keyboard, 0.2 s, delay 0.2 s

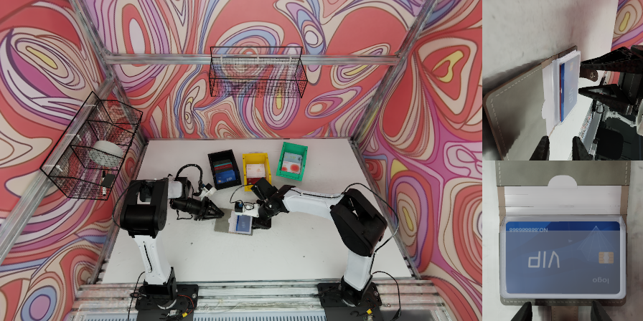R 51 854 388, -40 91 4, 12 1 99, 46. L -86 832 407, 89 45 -10, 44 -90 -5, 16. Camera 878, 0 77 64, 100 0 0

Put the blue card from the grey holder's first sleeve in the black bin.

L> s1 x1
